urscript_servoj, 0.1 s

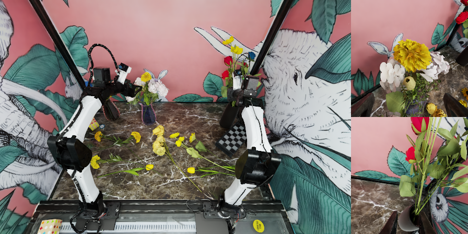R joints -10 98 101 -30 -6 -15, 511 -376 348, 88 -6 -46, 3 -98 18, 28. L joints -6 111 116 -31 29 11, 537 159 355, 71 -58 -39, -61 -79 5, 93. Camera -118 -53 882, 63 -2 -77, 0 -100 2
servoj([-0.1681, 1.7164, 1.7591, -0.5268, -0.1056, -0.2562]) # right
rq_move(178) # right
servoj([-0.0975, 1.9317, 2.0159, -0.5474, 0.5064, 0.1927]) # left
rq_move(2) # left

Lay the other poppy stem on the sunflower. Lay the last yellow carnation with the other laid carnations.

servoj([-0.1805, 1.7688, 1.7801, -0.3641, -0.0682, -0.2004]) # right
rq_move(177) # right
servoj([-0.1013, 1.9637, 2.0325, -0.4362, 0.5406, 0.1418]) # left
rq_move(0) # left
